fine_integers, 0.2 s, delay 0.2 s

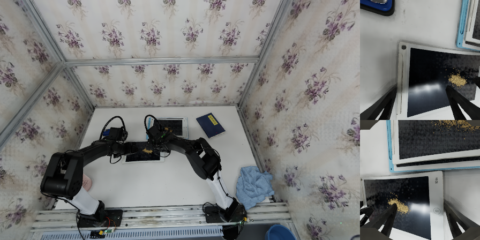R 371 47 27, 37 25 -89, -2 -96 -27, 90. L 351 219 26, 37 -21 -91, 10 -96 26, 90. Camera -125 -70 894, 63 -3 -77, -3 -100 1
37126,4710,2691,-28193,1019,-5419,9040,35069,21879,2628,28459,2089,5273,9040

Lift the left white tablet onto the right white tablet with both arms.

36017,6074,6890,-28022,782,-5591,9040,35249,19687,7921,27540,1681,5959,9040
